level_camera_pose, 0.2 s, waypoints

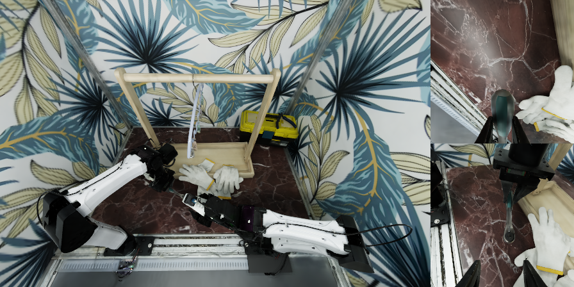R -73 596 162, -74 54 39, 38 -15 92, 45. L -207 654 248, 10 99 -11, 42 6 91, 20. Camera 796, 1 78 62, 100 -2 0
R482649291426554539538485592045 L448663312510599489542506591020

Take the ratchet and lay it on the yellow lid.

R482652292429556542540484590046 L448662310512598487541507591000
